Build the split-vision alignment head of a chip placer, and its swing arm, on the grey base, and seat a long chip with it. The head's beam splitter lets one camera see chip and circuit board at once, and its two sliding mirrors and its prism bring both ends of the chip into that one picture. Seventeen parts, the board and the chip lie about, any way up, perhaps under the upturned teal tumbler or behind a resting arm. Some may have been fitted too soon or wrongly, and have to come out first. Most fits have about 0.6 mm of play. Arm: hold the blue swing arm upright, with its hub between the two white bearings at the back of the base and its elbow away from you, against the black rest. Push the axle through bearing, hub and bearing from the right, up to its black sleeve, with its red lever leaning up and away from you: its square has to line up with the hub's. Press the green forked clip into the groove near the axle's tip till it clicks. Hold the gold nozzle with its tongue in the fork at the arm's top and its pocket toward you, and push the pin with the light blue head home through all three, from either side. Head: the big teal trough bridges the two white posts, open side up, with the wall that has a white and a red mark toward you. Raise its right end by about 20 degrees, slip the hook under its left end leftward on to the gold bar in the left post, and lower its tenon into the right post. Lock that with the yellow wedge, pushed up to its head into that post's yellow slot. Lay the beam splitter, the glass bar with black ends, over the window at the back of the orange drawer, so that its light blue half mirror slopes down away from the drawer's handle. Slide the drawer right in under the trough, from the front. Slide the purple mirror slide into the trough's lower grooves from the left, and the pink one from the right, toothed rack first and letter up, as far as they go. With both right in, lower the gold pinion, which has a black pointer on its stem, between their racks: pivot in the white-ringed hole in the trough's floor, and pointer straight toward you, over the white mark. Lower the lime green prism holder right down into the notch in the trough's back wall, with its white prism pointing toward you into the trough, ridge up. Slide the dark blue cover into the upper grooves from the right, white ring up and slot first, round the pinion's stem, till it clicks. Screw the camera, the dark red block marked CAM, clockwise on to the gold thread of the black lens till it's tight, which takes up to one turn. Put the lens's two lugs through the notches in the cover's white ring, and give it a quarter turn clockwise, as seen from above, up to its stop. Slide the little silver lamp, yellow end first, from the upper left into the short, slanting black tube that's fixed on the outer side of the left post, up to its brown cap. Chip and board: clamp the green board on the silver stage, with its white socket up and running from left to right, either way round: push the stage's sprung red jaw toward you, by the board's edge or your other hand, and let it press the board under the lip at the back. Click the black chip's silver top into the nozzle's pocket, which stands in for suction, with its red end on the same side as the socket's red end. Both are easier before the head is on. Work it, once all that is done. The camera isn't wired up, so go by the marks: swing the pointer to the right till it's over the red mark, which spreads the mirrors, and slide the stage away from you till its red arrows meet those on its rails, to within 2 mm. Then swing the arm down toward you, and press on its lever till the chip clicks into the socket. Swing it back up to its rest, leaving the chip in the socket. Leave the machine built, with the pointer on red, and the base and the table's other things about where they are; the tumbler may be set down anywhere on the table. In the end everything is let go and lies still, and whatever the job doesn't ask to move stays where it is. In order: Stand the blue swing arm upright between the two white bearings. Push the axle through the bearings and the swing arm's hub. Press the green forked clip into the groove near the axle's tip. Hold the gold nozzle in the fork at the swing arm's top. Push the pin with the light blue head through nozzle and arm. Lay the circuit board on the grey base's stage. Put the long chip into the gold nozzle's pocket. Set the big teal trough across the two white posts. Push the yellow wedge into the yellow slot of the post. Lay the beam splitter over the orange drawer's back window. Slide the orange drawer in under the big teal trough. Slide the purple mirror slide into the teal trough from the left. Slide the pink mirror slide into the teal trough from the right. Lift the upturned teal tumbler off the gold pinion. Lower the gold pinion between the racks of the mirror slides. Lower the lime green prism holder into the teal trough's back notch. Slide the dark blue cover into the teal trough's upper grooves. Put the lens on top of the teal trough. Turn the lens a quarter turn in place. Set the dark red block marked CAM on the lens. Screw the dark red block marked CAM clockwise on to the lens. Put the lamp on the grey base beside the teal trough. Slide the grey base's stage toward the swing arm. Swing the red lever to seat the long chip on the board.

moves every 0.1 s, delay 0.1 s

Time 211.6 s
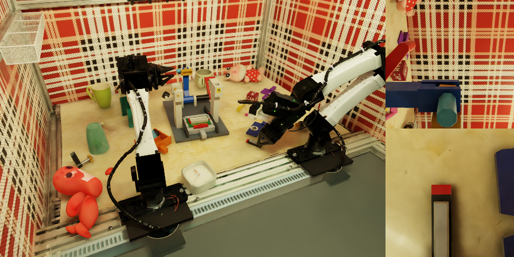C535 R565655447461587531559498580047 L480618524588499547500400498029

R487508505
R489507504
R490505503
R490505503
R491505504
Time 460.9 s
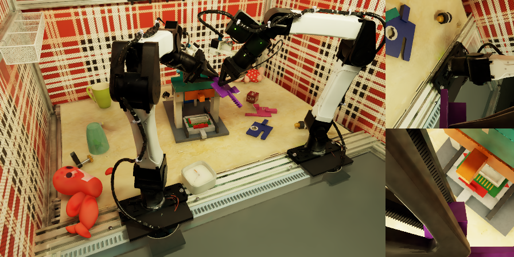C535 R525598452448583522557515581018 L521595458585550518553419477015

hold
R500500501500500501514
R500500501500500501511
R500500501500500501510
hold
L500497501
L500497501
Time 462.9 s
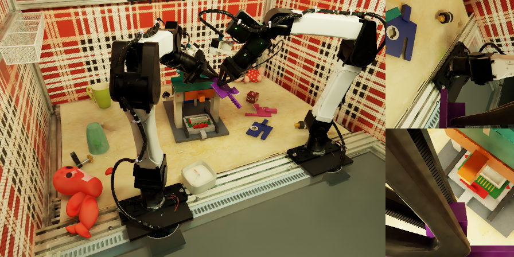C535 R525598452447582522557515581029 L521595458584550518554419476015

R523464492
R520468493 L487492503499494496490
R516481497 L474485505499487493490
R512495501501501497500 L472484505499486493490
R507500502502501496500 L468481503499484491490
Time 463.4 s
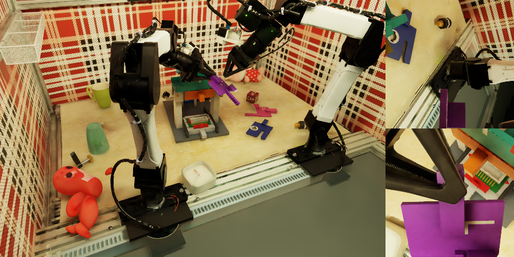C535 R529589449445581520556518581029 L517593459585548524552417480015

R504499501502501498500 L468481502498484489490
R503497502 L471488503497485490490
R501497502 L468489504498485490490
R501498502 L467489504498485489490
L467491504499486489490
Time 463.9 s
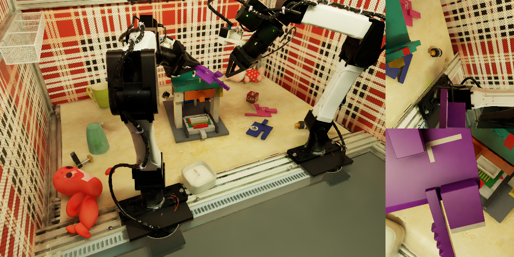C535 R531588450447582522557516581029 L502585461582538543545411492015

L465492505499485489490
L464493505500486488490
L463495505500486489490
R497505509495497500500 L461498505501487489490
R495510519490495501500 L460501505502487489490
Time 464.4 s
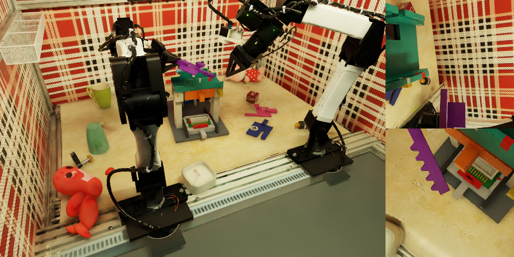C535 R531588450447582522557515581029 L488582464577528557534406500015

R493513525486492502500 L459503506502487489490
R486514521484488503500 L459509506503487489490
R479513512483484505500 L461512506504488489490
R474510509483483506500 L461516505504488490490
R479504502487485507500 L473509504504491493490
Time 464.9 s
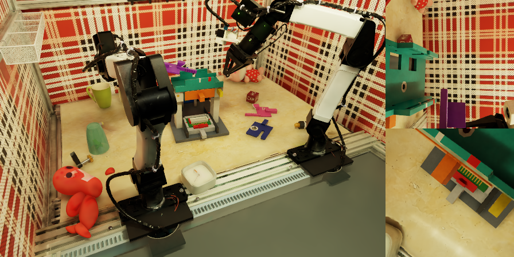C535 R529595463447585506556529578029 L470588466567517572518402506015

R477497502488485508500 L474512505505492494490
R475493503487485509500 L473520506505491494490
R471493508485486509500 L467531507504489492490
R480498505488489507500 L474524506503490494490
R480500502488489506500 L477521506504491495490
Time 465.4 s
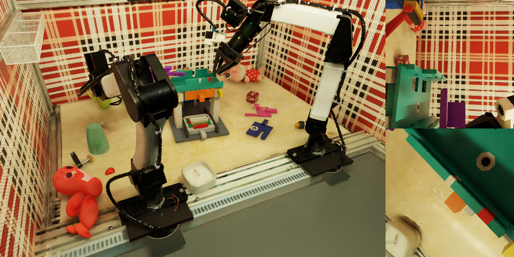C535 R521596468443581490547542578029 L461596468561510579508401506015

R478497503488489506500 L478521506506490496490
R471495509488489506500 L474532507505488495490
R479498507490491505500 L479527506504489495490
R480500505492493503500 L492515507505491498490
R481498504494494503500 L504503508506493502490
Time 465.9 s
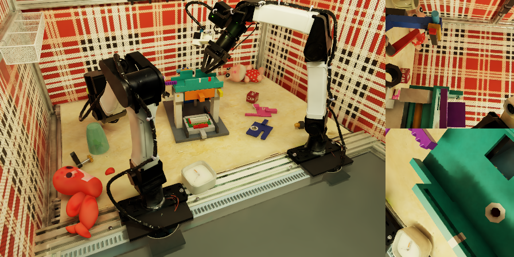C535 R511597474441578477539552576029 L454608470555504583499400506015

R477496508496495504500 L509504508505493502490
R480500508496496502500 L510510508502494500490
R485502506496496501500 L506512507501493499490
R489501504496497501500 L501511507500493499490
R495500500496497502500 L501509506500493499490
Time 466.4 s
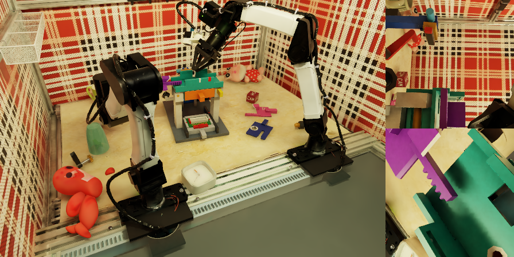C535 R502597478441577475537553576029 L459609472555501584501400501015

R500500498496497502500 L502508505500493499490
R501499497497497502500 L503508504500494499490
R501499497497497502500 L504508503499494499490
R501499497497497502500 L503507503499494499490
R501499497497497502500 L503506503499494499490
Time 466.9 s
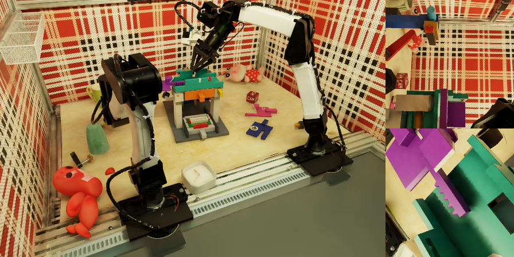C535 R502597478441576475537554576029 L462610473554501584501400501015

R501500498497497501500 L501505502500494499490
R501501498498498500500 L498505501500494499490
R501501498 L496504500500494499490
L496504500500494499490
L496503500500495499490
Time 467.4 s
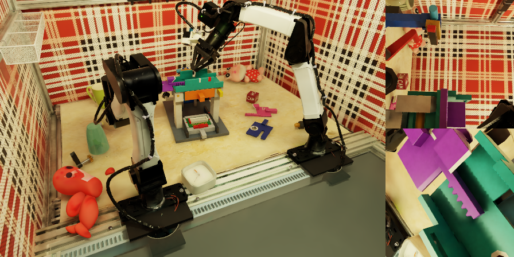C535 R502596478440575471534556576029 L463610474554501584500400501015

L497503499500495499490
L497502500500496500490
L498500500501497500490
R499498501
hold
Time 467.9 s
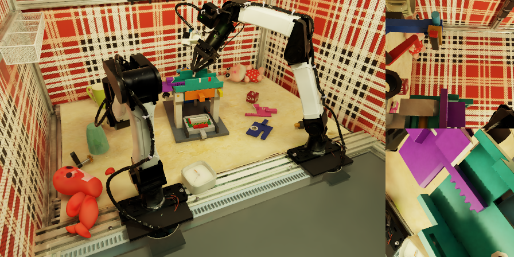C535 R502597478441575471534556575029 L463611474551501586500400501015

hold
hold
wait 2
L502500500
L503499501501501501490
L503499501
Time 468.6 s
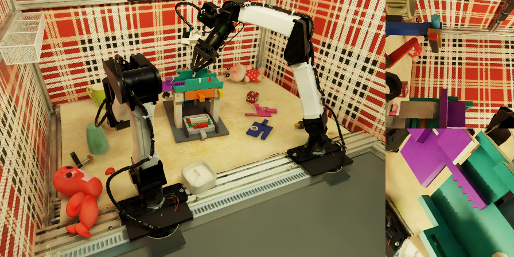C535 R502596478441575471534556576029 L463611474550501587500400501015

hold
L502499501
L503499501
L503499501
L502499501
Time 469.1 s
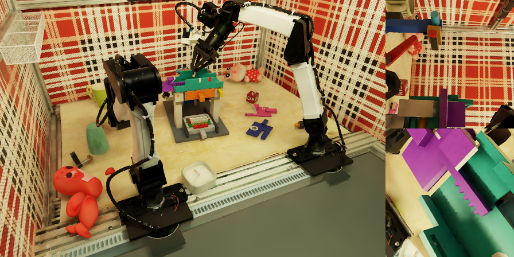C535 R502596478441575471534556576029 L464611474550501586500400501015

hold
L501499501
L501499501
L502499501
hold
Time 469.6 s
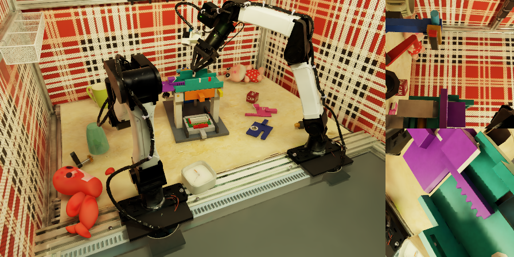C535 R502596478441575471534556576029 L464611474550501586500400501015

L501499500
L501499500
L502499500
L502499500
L502499500
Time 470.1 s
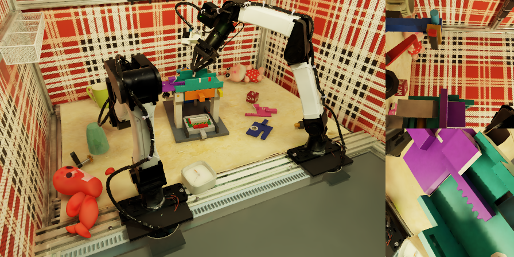C535 R502597478441575472534556576029 L465611475550501586500400501015

L501500501
L501500501
hold
L501500501
L502500501
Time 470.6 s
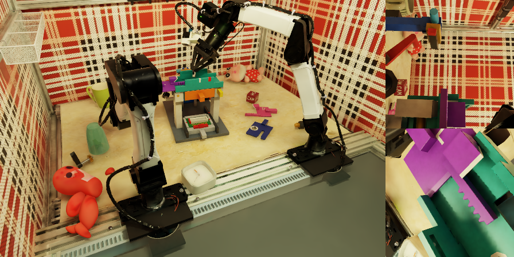C535 R502597478441575472534556576029 L466611475550501586500400501015

L502500501
L502500501
L502500501
L503500501
L504500501
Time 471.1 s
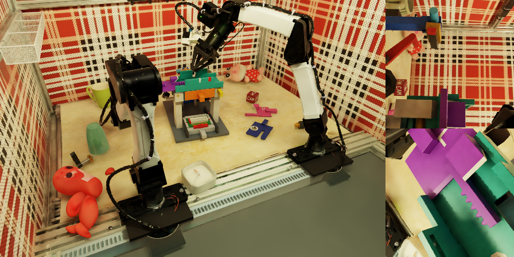C535 R502597478441575472534556576029 L467611475550501586500400501015

L503500500
L503500500
hold
hold
hold
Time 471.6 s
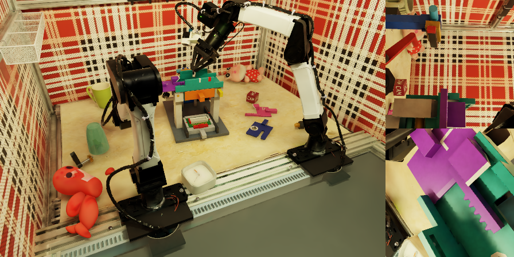C535 R502597478441575472534556576029 L468611475550501586500400501015

hold
L503500501
L505500501
L507500502
L508500502
L506500502
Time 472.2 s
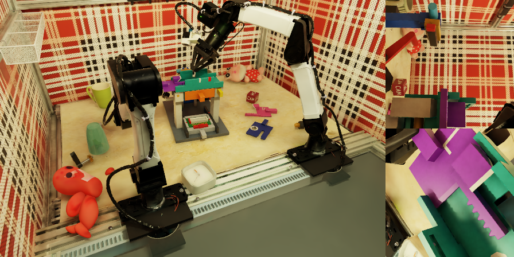C535 R502597478441575472534556576029 L469611476550501586501400500015

L505500501
L504500501
L503501501
L502500501
hold
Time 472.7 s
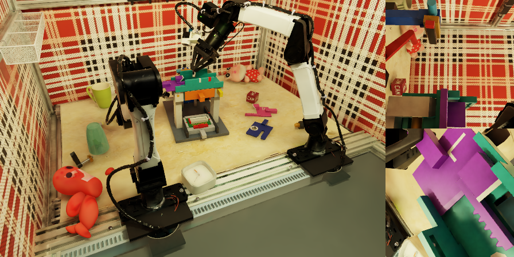C535 R502597478441575472534556576029 L471611476550501587501400500015

hold
L503500501
L505501502
L507501502
L508500502
L507501502
L507501502
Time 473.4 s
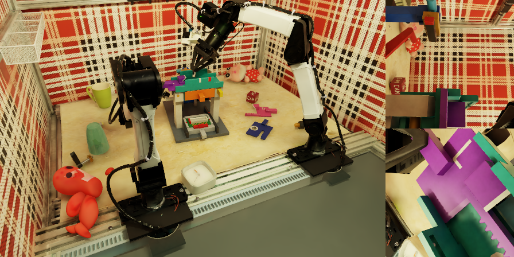C535 R502597478441575472534556576029 L474611477550501587501400500015

L506501502
L504501501
hold
hold
hold
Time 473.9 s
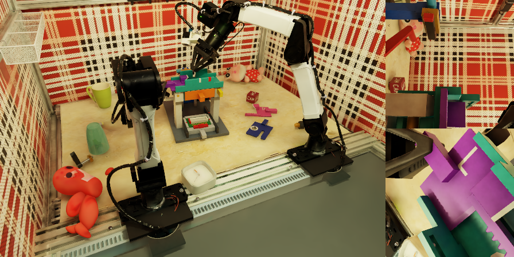C535 R502597478441575472534556576029 L476611477550501587501400500015

L503501501
L506501501
L508501502
L509501502
L511501503
L513500503500502500490
L515501502500504500490
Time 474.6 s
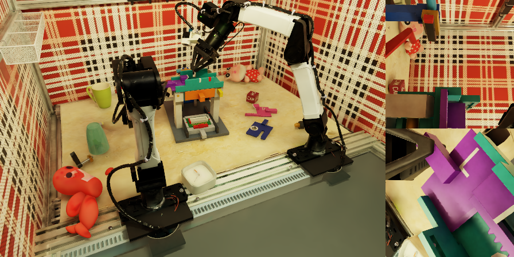C535 R502597478441575472534556576029 L476611478548501588501400500015

L514501502500504500490
L507501501500504500490
L506501500500504500490
L505501500500504500490
L505501500500504500490
L505500500500504500490
L505500500500504500490
L505501500500503500490
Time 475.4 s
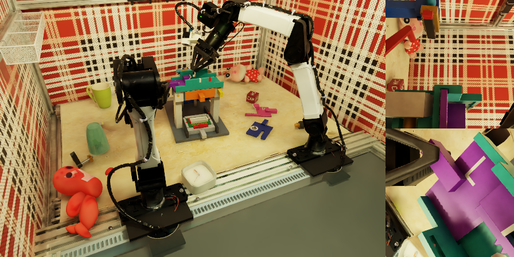C535 R502597478441575472534556576029 L479611478549500587501400500015

L505500500500503500490
L504500500
L504500500
L504500500
L503500499
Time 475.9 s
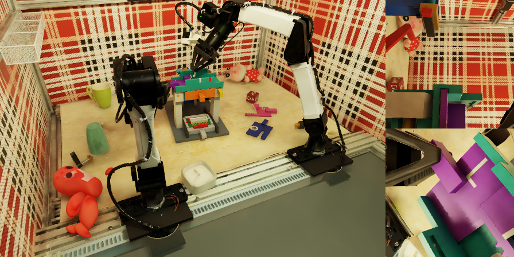C535 R502597478441575472534556576029 L479611478550500587501400500015

L502500499
L502500499
L502500499
L502500499
L502500499
L502500499
L501500499
L501500499
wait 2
L502501498
L504501498500502500490
L504501498
L503501498
L503501498
L504501498
L503501498
L503501498
L503501498
L503501498
L503501498
L503501498
L503500498
L503500498
L503500498
L503501498
L503501499
L503501499500501500517
L503500499500501500517
L501500499500500500514
L493503503498496499500
L493503503498496499500
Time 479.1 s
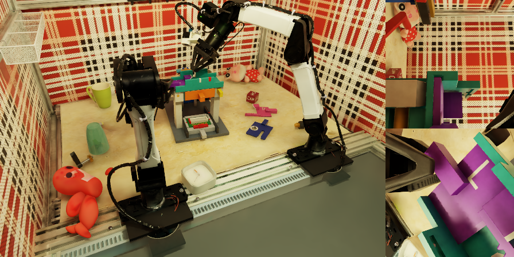C535 R502597478441575472534556576029 L482610477554499584502400498031

L493503503498496499500
L493503503498496498500
L494503503498496498500
L494503503498496498500
L494503503498496498500
L494503503498496499500
L494503503498496499500
L494503503498496499500
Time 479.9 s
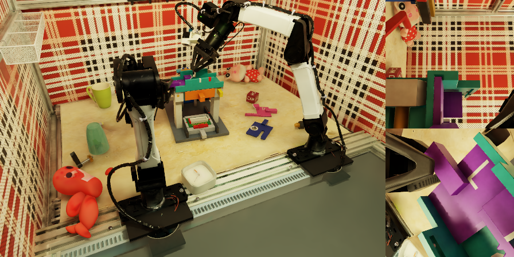C535 R502597478441575472534556576029 L482610477554499584501400498031

L494503503498496499500
L494503503499496500500
L494501503499496500500
L492499504501496501500
L493498504501496501500
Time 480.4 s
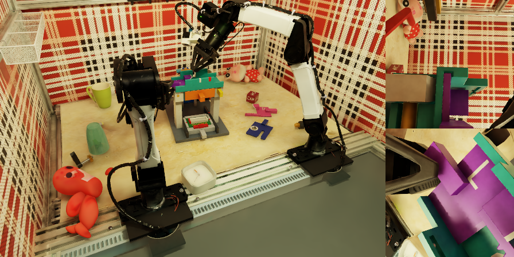C535 R502597478441575472534556576029 L482612477555501584500400501031

L493497504502496501500
L494497503502497501500
L496496502502498501500
L498497502
L499497501
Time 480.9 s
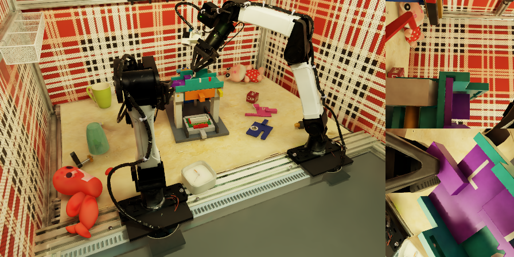C535 R502597478441575472534556576029 L482612477553501585500400502031

L499497501
L500496501
L500497501
L500497501
L500497501
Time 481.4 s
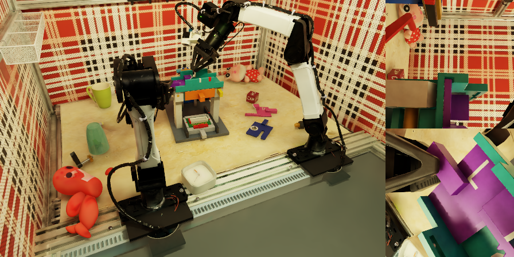C535 R502597478441575472534556576029 L481612477553501585500400501031

L500498501
L500498501
L500498501
hold
hold
hold
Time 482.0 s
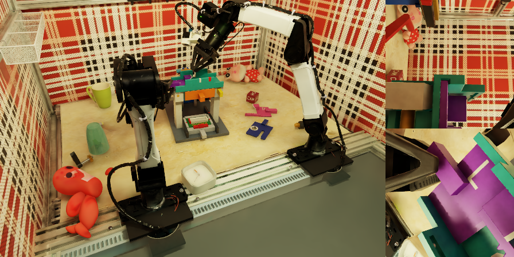C535 R502597478441575472534556576029 L481611478553500585500400500031

hold
R514496505502499501500 L496500495
R527492511504498502500 L493500490
R540488515506497502500 L490500486
R533482509506497504500 L494500487500500500500
R535480505508495506505 L496502479
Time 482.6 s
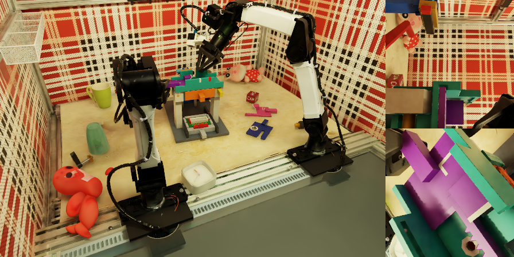C535 R510598484442577474537553576029 L478610477551500586501400499031

R537486504508494506505 L494504474
R543492506508493505500 L490504468
R545498511509494505500 L495502476
R543503508510494506500 L502503484498503499500
R541508505510492506500 L506507491497503499500
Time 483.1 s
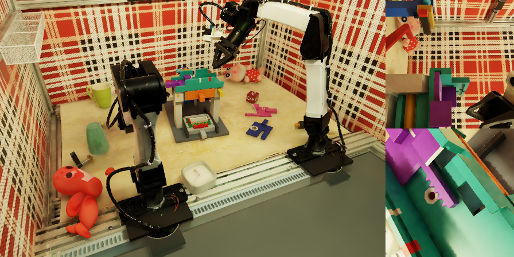C535 R524598487441578478534549581033 L473609470550498587502400497031

R525501502509493507500 L505509492496502498500
R522502505510493508506 L504508493496502498500
R523507506510493508506 L504508493496502498500
R531514506510493507500 L503506494497501499500
R523506506509494507500 L501504496
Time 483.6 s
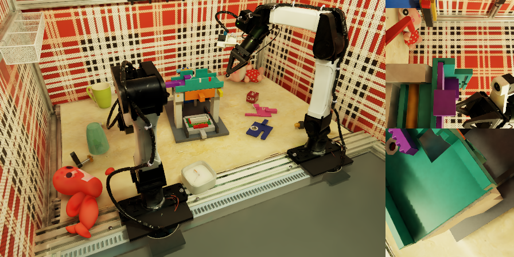C535 R538605490441578480530543585038 L475610469552499586501400499031

R521505505510493508500 L500502498
R522507505511493508500
R529514504511493507500
R522507505509495506500
R521507505510493507505
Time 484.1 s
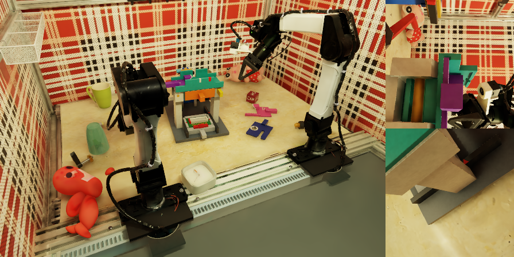C535 R550613493440578485527538589038 L475611468552501585500400500031

R522509505510493507505
R530516505510493507500
R522509503509494506500
R520508503510493507500
R522509504511493507500
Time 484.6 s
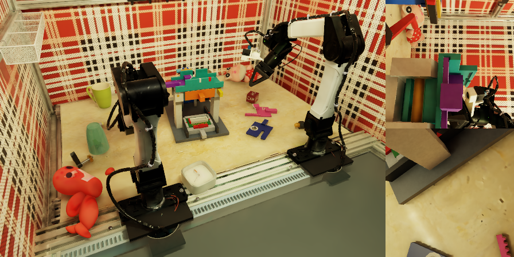C535 R561621497438578489522531593043 L475611468552501585501400500031

R529515505510493507500
R521509504508494506500
R519510503509493506506
R521514503509492506506
R528521504508493505500
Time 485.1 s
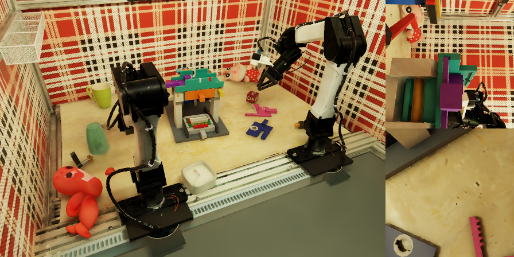C535 R571627500436577494518522596047 L475611468552501585501400500031

R521515503506495505500
R519516502506493505500
R521518503507493505500
R528523504507493506500
R521517502505495505500
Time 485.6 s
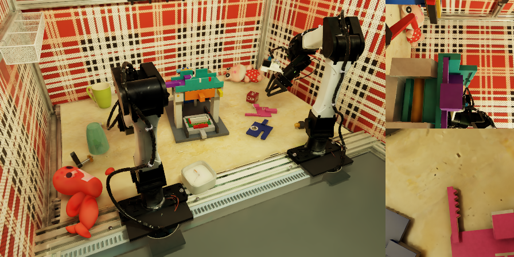C535 R584636503435576498515515598049 L475611468552501585501400500031

R519516502507494505500
R521515503508493505500
R525519503507494506500
R520516501505495505500
R515511500505495505500
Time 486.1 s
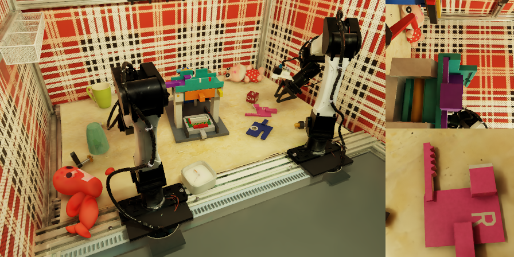C535 R594643506433575502511508599049 L475611468552501585501400500031

R512507499505495505500
R511507499504496505500
R511505500503497505500
R508502501503497504500
R505500501503497504500
